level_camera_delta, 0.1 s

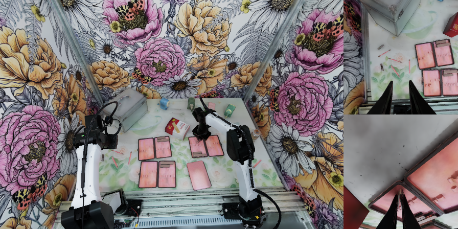R 200 866 519, -1 100 -2, 77 -1 -64, 9. L -284 680 388, 1 88 47, 100 1 -3, 30. Camera 885, 2 76 64, 100 -2 0

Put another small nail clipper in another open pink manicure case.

R500495501501500500494 L500500500500500500499
